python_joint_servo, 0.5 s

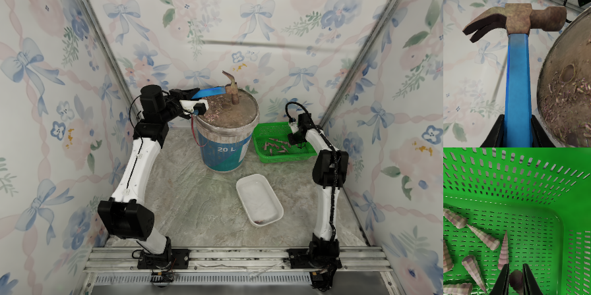R joints -4 141 124 -41 2 -19, 603 -359 64, 51 -8 -86, 19 -96 20, 14. L joints -5 91 100 -10 36 75, 461 163 479, 74 -67 -2, -20 -19 -96, 25. Camera -119 78 884, 63 -1 -78, 0 -100 1
right.servo_j([-0.077, 2.467, 2.164, -0.719, 0.038, -0.332])
right.gripper.move(0.014)
left.servo_j([-0.091, 1.590, 1.742, -0.169, 0.632, 1.305])
left.gripper.move(0.025)

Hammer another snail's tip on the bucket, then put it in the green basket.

right.servo_j([-0.078, 2.509, 2.152, -0.713, 0.013, -0.321])
right.gripper.move(0.000)
left.gripper.move(0.000)
